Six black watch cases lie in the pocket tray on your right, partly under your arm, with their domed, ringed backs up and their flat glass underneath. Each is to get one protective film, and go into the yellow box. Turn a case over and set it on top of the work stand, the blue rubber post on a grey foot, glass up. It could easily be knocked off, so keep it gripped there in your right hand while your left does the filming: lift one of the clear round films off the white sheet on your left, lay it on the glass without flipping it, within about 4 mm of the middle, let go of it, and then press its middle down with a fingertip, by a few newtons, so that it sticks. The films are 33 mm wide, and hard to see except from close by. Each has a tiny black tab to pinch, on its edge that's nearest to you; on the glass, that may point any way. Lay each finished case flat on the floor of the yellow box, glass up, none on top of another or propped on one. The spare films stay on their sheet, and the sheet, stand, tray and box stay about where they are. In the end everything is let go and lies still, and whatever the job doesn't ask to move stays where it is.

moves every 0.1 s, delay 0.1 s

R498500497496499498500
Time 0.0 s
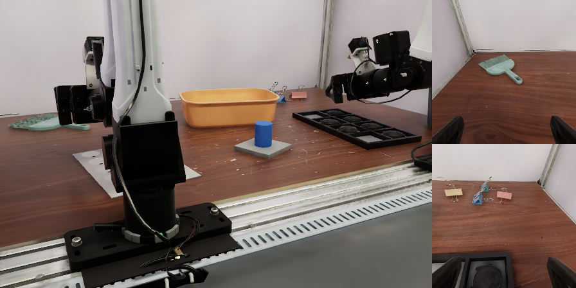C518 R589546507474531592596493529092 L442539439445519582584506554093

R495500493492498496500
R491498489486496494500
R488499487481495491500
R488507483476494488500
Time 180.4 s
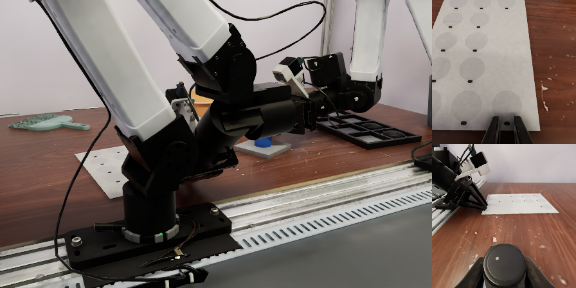C518 R526550438414517451451502587039 L490562401462567564585499552014

L501500500500499498495
L502500500500499498495
L503500500499499498495
L503501499499500498495
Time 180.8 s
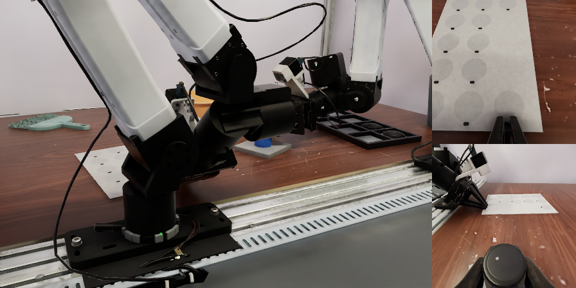C518 R526550438414516451451501587039 L489562401461567563585500552007

L503500500499500497495
L502497502501500498495
L500495503502500500506
L500493503
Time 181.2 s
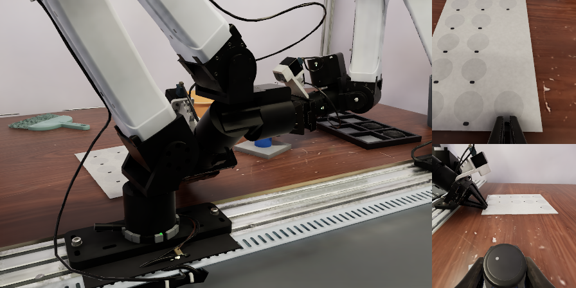C518 R526550438414516451451501587039 L489562401461567564585500552007

L500492503
L499490504
L499489504
L500487505
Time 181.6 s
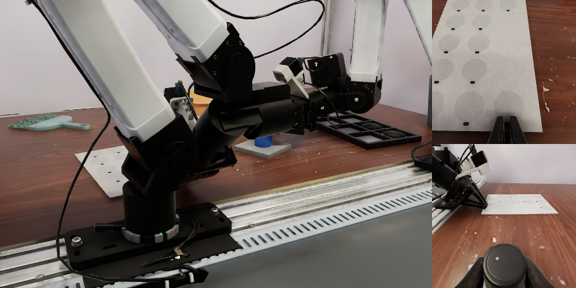C518 R526550438414516451451501587039 L489561401462567564585499552007

L501487505
L501488505
L501491504
L501492504
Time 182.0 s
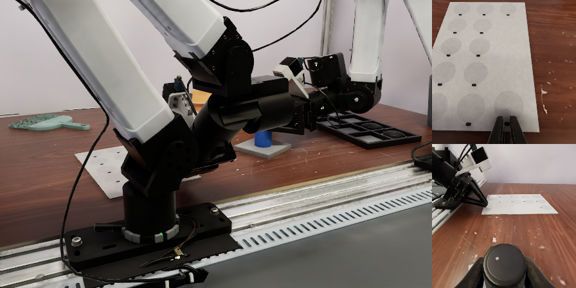C518 R526550438414516451451501587039 L489559401461567564585499552007

L501493504
L504488505504500497500
L506485506506500492500
L509480508510500487500
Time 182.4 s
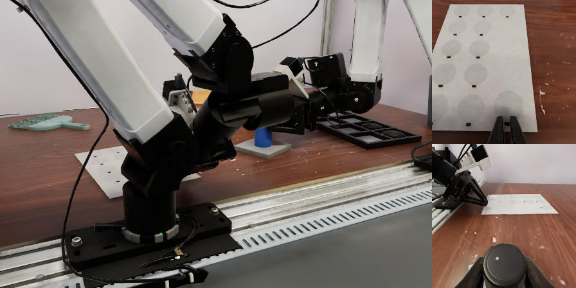C518 R526550438414516451451501587039 L489558401463567565585497552007

L510478508512500483500
L511476508512500482500
L511476509513500481500
L515477513509507489500
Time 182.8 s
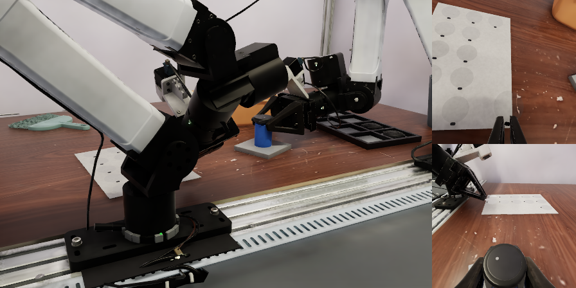C518 R526550438414516451451501587039 L493551404476564573582473550007

L519479516506514496500
L523482519503521503500
L528481522502525506500
L530482523501528508500
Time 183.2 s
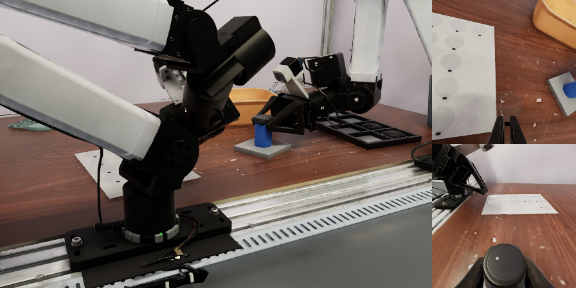C518 R526550438414516451451501587039 L495546407485561578585468541007

L533480523502530508500
L535478524502531508500
L536476524503531508500
L536475525504531507500
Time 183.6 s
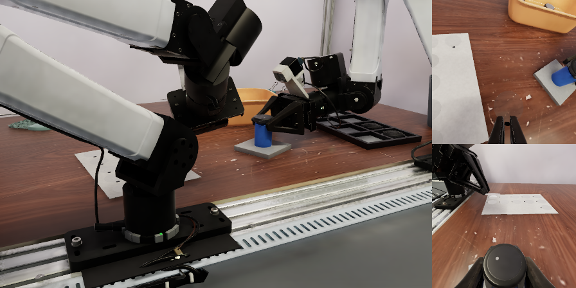C518 R526550438414516451451501587039 L500544412497563578596480521007

L536475525504531507500
L536473525505531506500
L536472525505532506500
L536472525506532505500
